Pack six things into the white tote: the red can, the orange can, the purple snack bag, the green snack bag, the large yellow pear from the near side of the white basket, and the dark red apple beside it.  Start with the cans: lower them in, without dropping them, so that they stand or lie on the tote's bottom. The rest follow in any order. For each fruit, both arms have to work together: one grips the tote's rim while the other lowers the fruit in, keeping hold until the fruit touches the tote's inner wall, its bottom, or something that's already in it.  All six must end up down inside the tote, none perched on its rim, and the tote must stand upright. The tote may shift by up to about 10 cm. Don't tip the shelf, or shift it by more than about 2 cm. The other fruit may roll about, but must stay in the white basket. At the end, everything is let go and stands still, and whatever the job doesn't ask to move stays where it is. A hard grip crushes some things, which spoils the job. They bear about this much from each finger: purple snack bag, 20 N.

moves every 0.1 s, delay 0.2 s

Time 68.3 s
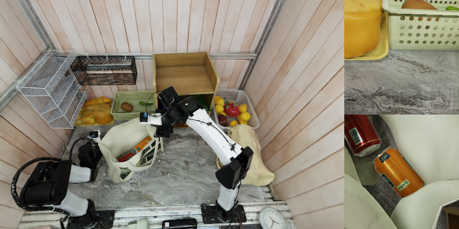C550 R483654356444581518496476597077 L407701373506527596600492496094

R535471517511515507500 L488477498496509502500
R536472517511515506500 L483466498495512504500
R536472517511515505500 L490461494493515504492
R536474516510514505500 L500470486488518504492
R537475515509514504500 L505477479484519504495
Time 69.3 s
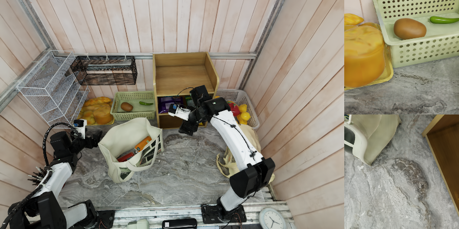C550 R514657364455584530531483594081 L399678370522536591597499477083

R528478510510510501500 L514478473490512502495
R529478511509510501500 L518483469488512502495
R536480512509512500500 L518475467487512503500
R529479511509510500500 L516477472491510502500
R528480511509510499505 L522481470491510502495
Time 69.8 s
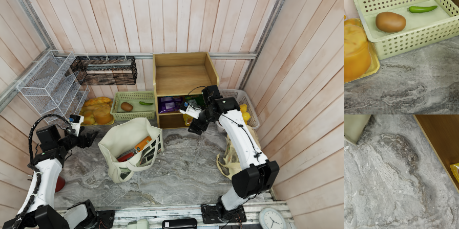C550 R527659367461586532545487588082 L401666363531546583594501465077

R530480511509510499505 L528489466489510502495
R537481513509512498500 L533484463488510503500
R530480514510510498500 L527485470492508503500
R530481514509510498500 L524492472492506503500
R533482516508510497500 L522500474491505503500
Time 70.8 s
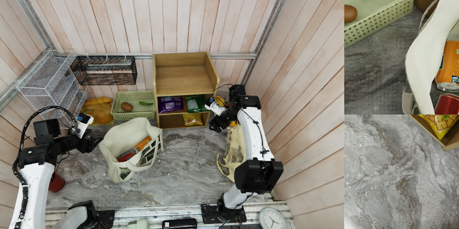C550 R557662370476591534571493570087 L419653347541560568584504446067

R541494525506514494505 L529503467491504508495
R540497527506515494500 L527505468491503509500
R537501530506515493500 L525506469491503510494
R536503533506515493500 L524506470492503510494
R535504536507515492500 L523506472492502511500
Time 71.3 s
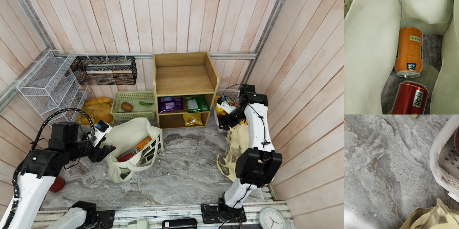C550 R572668375484594530583496556091 L437653335545569557573509432060

R535504539508515492500 L520508475492502511495
R535505540508516492500 L517509478493501511495
R535505541508516492500 L514510480493501511500
R535505542508516491500 L506507487495498509500
R535505541508515491500 L497503494497496506500
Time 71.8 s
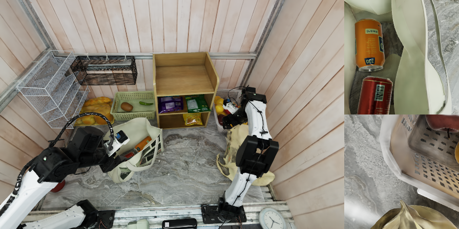C550 R583680381492597522591499540091 L451655324544578545561511421051

R534503539508514491500 L491501499499495504500
R528496534509511492500 L492500498499496503500
R525493531509510492500 L493499498499497502500
R522490529510509492500 L494499497499497502500
R520489529509508492500 L496499497
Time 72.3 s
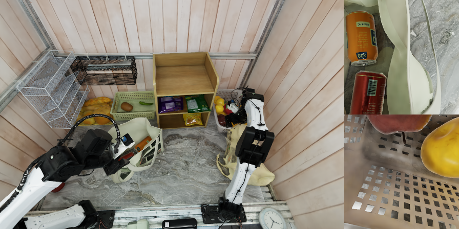C550 R593691389499599516597497525091 L453656322540581543561512421051

R519490526509507493500 L497500498
R517489525509506493500 L498501499
R515488521508505494500
R515486522509504494500
R514486521509504494500
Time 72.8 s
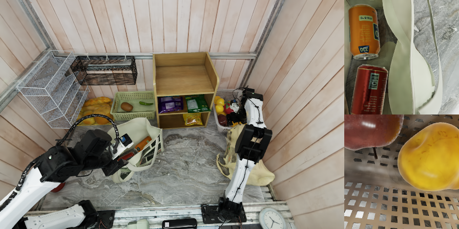C550 R597695393502599514599495517091 L452656321538582543562512423051

R514487519508503494500
R512486519508503494500
R511484519509502494500
R509483517509501494500
R508481517509501494500
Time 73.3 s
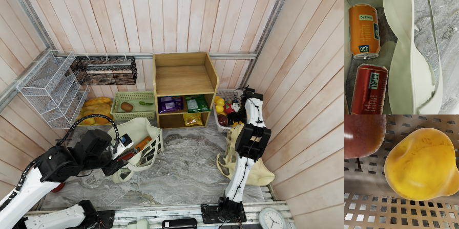C550 R599697395503599513599495513091 L452656321538582543562512423051

R508481517509501494500
R508481517509500494500
R508482516509500494500
R506484515509500495500
R504488512507500496500
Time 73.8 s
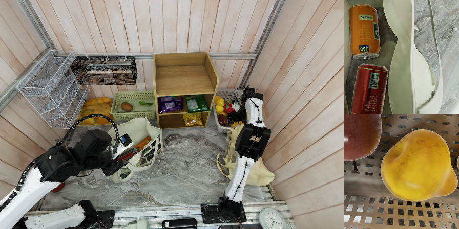C550 R600696395505599514599493512091 L452656321538582543562512423051

R502489509506500497500
R501490505504500498500
R501491503503500499500
R500492501
R499492500
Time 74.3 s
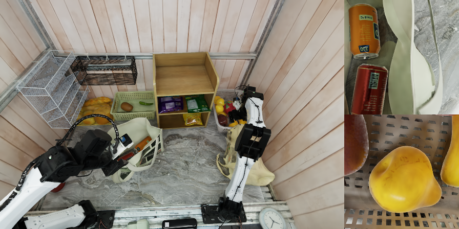C550 R602695398508598519599489511091 L452656321538582543562512423051

R499494499
R499494499
R499497499
hold
hold
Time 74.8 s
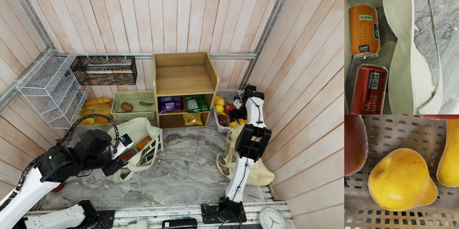C550 R602693399509597521599488511091 L452656321538582543562512423051

R499502499
R499502499
hold
R500502499
R499502499
hold
R499502499
hold
R500506502497492498500
R500511505495484496500
R500515508493478495500
R500523510491474494500
R499533509488471494495
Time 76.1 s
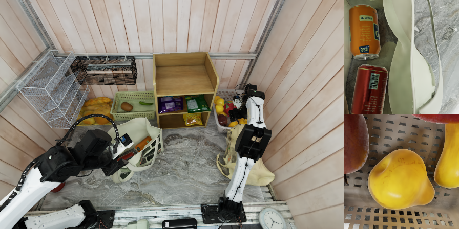C550 R602691399510597522598486516091 L452656321538582544562512423051

R498537506486470494495
R499543505485474496493 L503512503
R500545503485480498500 L504522505
R500544500486485499500 L505526506
R499542496488490500500 L506520507500501500494
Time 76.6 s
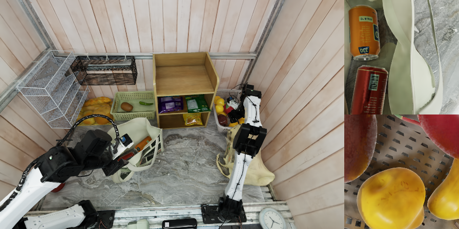C550 R603698405510598518588483545084 L452658321538582543562512423051

R499536494490493500500 L506511507502501498494
R499532496492495500500 L505508506
R500533497493496500500 L503507505
R500535498493496500500 L502506504
R500536497493497500500 L501506504
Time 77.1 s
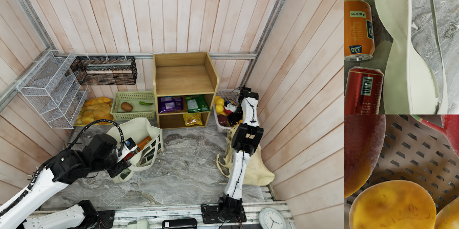C550 R603705405508599513584486553083 L453665323538582543562512422046

R501534498494497500500 L501507503
R501534498494497500500 L501507503
R501532498494498500500 L501506502
R500530496494498500493 L500504502500500501493
R500529495493498500493 L500503502500500501493
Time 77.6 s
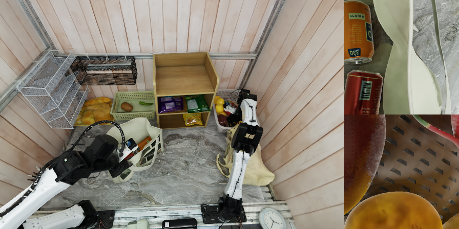C550 R603709406508599512583487554083 L454667324539581543562512422046

R500527495493498500486 L500502501500500501486
R500523495494498500486 L499503501500500501486
R500522495494498500486 L499503501500500501486
R500522495494498500486 L499503500499500501486
R500521495494498500486 L500503499499500501486
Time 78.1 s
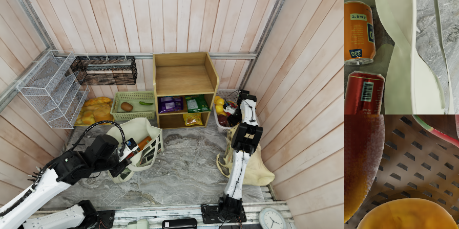C550 R603711406508599512583487554064 L454668324538581544562513423026

R500519495495498500486 L500504498498501501489
R499518496495499501486 L500504497498501501492
R499517496495499501493 L500504496498501501495
R499517495495500501493 L499504498
R499517495496500501493 L497504499
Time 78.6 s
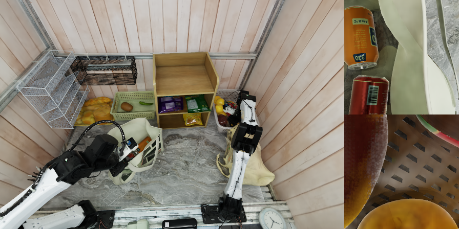C550 R603712406508599511582487555059 L454667325540580544561513422004

R500518495496500501490 L497504499
R500518495496500501490 L497504499
R499518495496500501490 L497504499
R500517495496500501490 L497504499
R500518495496500501490 L497504499
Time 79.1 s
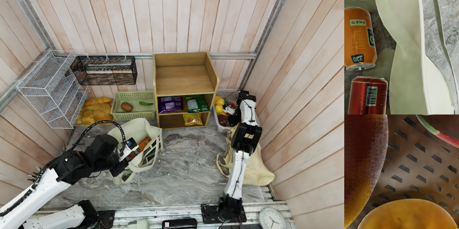C550 R603712406508599511582487556059 L455667325540580544561513422004

R499518495496500501490 L497504499
R500518495496500501490 L497504499
R500518495496500501490 L497504499
R500518495496500501490 L497504500
R500518495496500501490 L497504499
R500517495496500501490 L497504499
R500518495496500501490 L497504500
R500518495496500501490 L497503500
R500518495496500501490 L497503499
R500517495496500501490 L497503500
R501518496496500501520 L497504499
R502517497496500501520 L497503500
R502517496496500501514 L498503499
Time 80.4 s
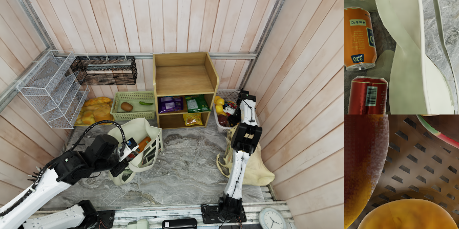C550 R603712406508599511582487556062 L455667325540580544561512422004

R501505497 L498503499
R501491499 L498503499
R501490499 L497503500
R501489499 L497503500
R501490499 L497503499
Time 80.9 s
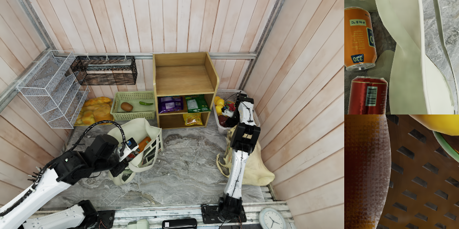C550 R603719406508599507582490557078 L455667325540580544561512422004

R500490499 L498503499
R500490499 L498503499
R500490499 L497503500
R500491499 L497503500
R500491500 L498503499
R500491500 L498503499
R500491501 L498503499
R500493502 L497503500
R501496502 L497503500
R501499503 L497503499
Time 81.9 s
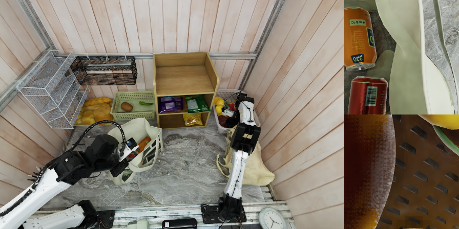C550 R603717405507600506582490557078 L455667325540581544561512422004

R501501503 L498503499
R501501503 L498503499
R501501503 L497503500
R501501503 L497503500
R501501503 L497503499
R501501502 L498503499
L498503499
L497503500
L497503500
L498503499
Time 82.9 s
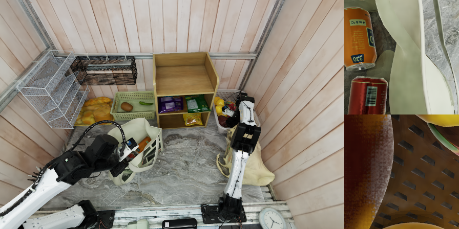C550 R603716405508599507582490557078 L455667325540581544561512422004

L498503499
L498503499
R499501499499500500493 L497503500
R499501499499500500493 L497503500
R499501499499500500486 L497503500
R500501500500500500486 L498503499
R500501500500500500486 L498503499
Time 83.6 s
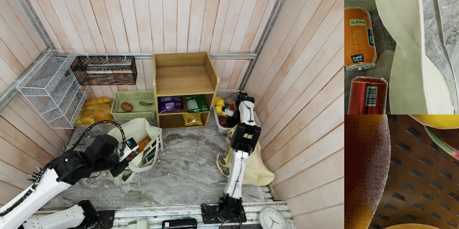C550 R603716405508599507582490557070 L455667325540581544561512422004

R500501500500500500486 L498503499
R499501499499500500486 L497503500
R500501499499500500493 L497503500
R500501500499500500493 L497503499
R500501501500500500493 L498503499
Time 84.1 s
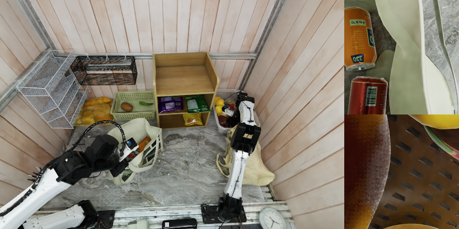C550 R603716405508599507582490557066 L455667325540581544561512422004

L498503499
R500504499 L497503500
R499503499 L497503500
R499503499 L497503499
R500503499 L498503499
R500503499 L498503499
R500503499 L497503500
R499503499 L497503500
R500503499 L497503500
R500503499 L498503499
R500502500 L498503499
R500502500 L498503499
R500502500 L497503500
R500502500 L497503500
R500502500 L497503500
R500502500 L498503499
R500502500 L498503499
L498503499
L497503500
L497503500
L497503500
L498503499
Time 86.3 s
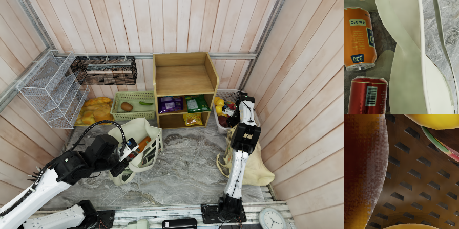C550 R603716405508599507582489557066 L455667325540581544561512422004

L498503499
L498503499
R499480500502500499490 L497503500
R498460499505500498490 L497503500
R498438498509501496490 L497503500
R498421497513501495490 L498503499
R499426498513501495490 L498503499
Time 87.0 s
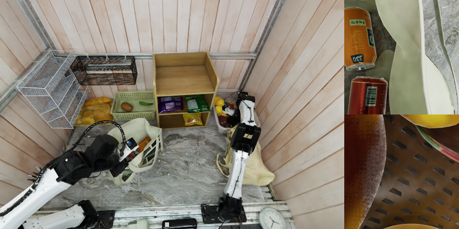C550 R603714406508599508582489557066 L455667324540581544561512422004

R492422491515497496490 L498503499
R484425484515494498490 L497503500
R471430472514488500490 L497503500
R462429471517483501490 L497503500
R455432470517480503490 L498503499
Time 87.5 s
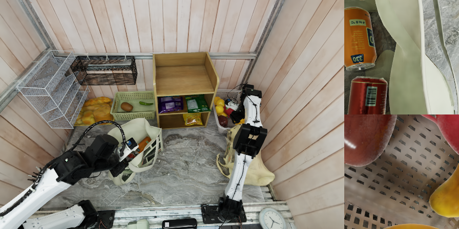C550 R601693400510598517580482557066 L455667324540581544561512422004

R453436471517478503490 L498503499
R450440472516477504490 L498503499
R448445470514477504490 L497503500
R449453474512479504490 L497503500
R451461476509481504490 L497503500
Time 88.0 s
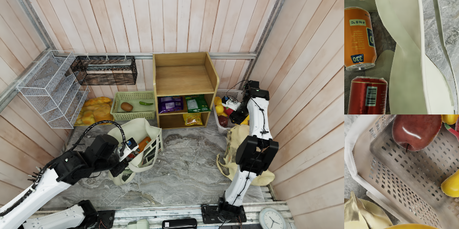C550 R587670386502594533567474570066 L455667324540581544561512422004

R452471479507483505490 L498503499
R452477481505483505490 L498503499
R452478482505484505490 L498503499
R450478484506484505490 L497503500
R449479485506485505490 L497503500
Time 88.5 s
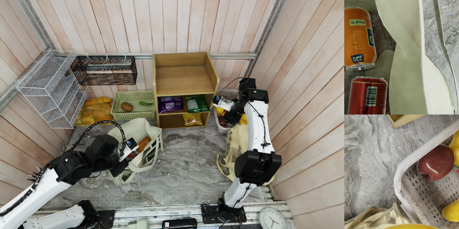C550 R570659379491591540551470581066 L455667324540581544561512422004

R449481485506485506490 L497503500
R449483486506485506490 L498503499
R450484488506486506490 L498503499
R450484489506486506490 L498503499
R450483490506486506490 L497503500
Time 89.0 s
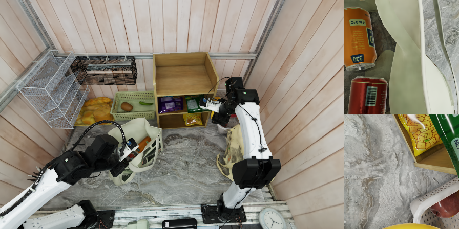C550 R552654375480589540535469588066 L455667324540581544561512422004

R450482491507487507490 L497503500
R451480492507487507490 L497503500
R450478493508488508490 L498503499
R450476495509488509490 L498503499
R450476496509488509490 L498503499
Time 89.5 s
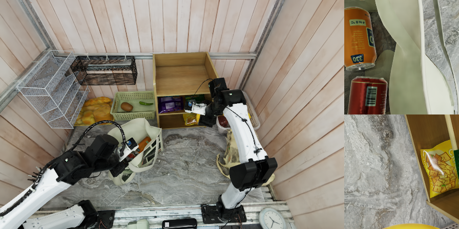C550 R533653371470588536519469593066 L455667324540581544561512422004

R450476497508488509490 L497503500
R448478498508488509490 L497503500
R448481499507488509490 L497503500
R448483498506488509490 L498503499
R448481498506488509490 L498503499
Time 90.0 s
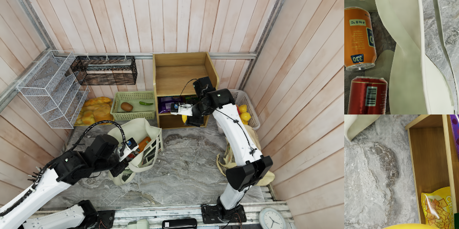C550 R515649368460585534504464593066 L455667324540581544561512422004

R448480498506488510490 L497503500
R448481496506487510490 L497503500
R448482496506487510490 L497503500
R448483496506487510490 L498503499
R447484495507487510490 L498503499
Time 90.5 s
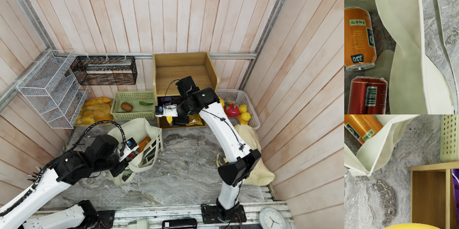C550 R497647366451582529490462592066 L455667324540581544561512422004

R446485495507486510490 L498503499
R447486495507486510490 L497503500
R447489495507484509490 L497503500
R448494495506483508490 L497503500
R450496494506482507490 L498503499
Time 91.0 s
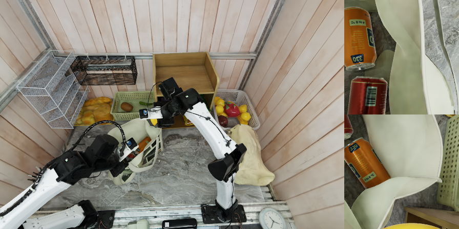C550 R479647363443579522477458588066 L455667324540581544561512422004

R456506493505481503490 L498503499
R463514491504479500490 L498503499
R474524489503480495490 L497503500
R483531487502480491490 L497503500
R489535485501483488490 L497503500
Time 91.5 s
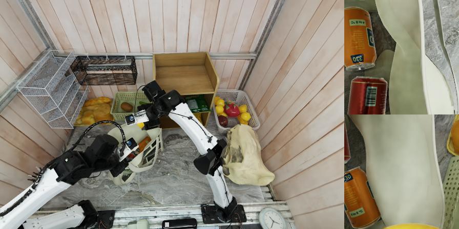C550 R463654363440579513459455580066 L455667324540581544561512422004

R491535486502485486490 L498503499
R493533487502488486490 L498503499
R496535490502491486490 L497503500
R501538492501494485490 L497503500
R503540494501496484490 L497503500
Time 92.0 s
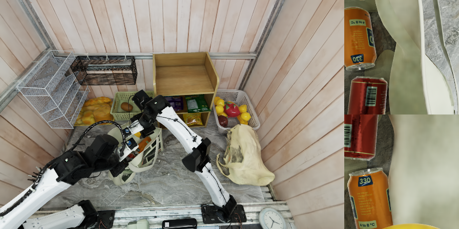C550 R457670359452588502438464570066 L455667324540581544561512422004

R503544498501499485490 L498503499
R505547500500501485490 L498503499
R505542502500502487490 L498503499
R501526506502502493490 L497503500
R500521506502502495490 L497503500
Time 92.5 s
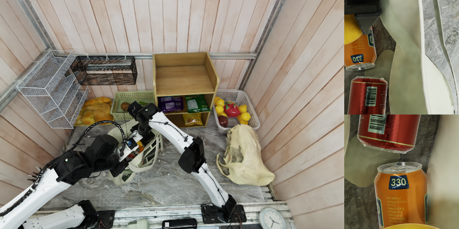C550 R460687357472596499430480568066 L455667324540581544561512422004

R501520503501502495490 L497503500
R501520502500503496490 L498503499
R501519501500503496490 L498503499
R500516501500503497490 L497503500
R499512502501502498490 L497503500
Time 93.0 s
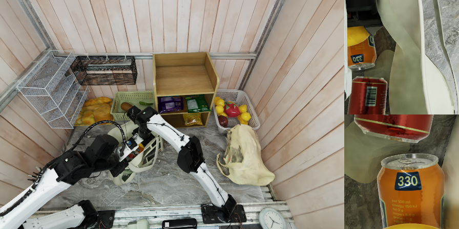C550 R461696359479598500429485569066 L455667324540581544561512422004

R499511501500502498490 L497503500
R500512500500502497490 L498503499
R500514500500503497490 L498503499
R501513500500503497490 L497503499
R501512499499502497490 L497503500
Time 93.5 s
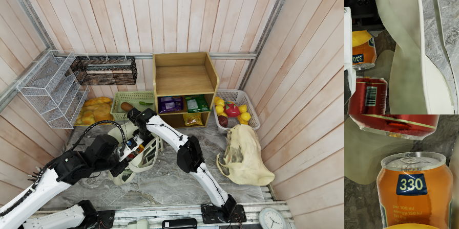C550 R461699360481598500430486570066 L455667324540581544561512422004

R502511498499502497490 L497503500
R502511498498502497490 L497503500
R502511498499502497490 L498503499
R502511498498502497490 L498503499
R502510498498501497490 L497503500
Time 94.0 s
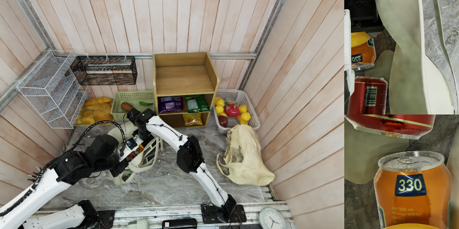C550 R461699360481598502430485570066 L455667324540581544561512422004

R502510498498501498490 L497503500
R502509498 L497503500
R502509498 L498503499
R503507498 L498503499
R503505498 L498503499
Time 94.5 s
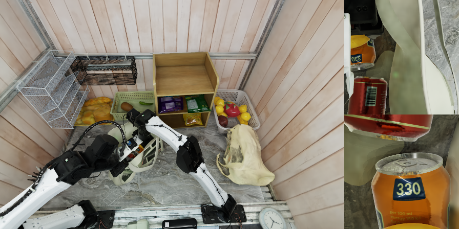C550 R460700360481598502431485571066 L455667324540581544561512422004

R503504498 L497503500
R504504498 L497503500
R504504498 L497503500
R503504498 L498503499
R503503497 L498503499
R503503497 L497503500
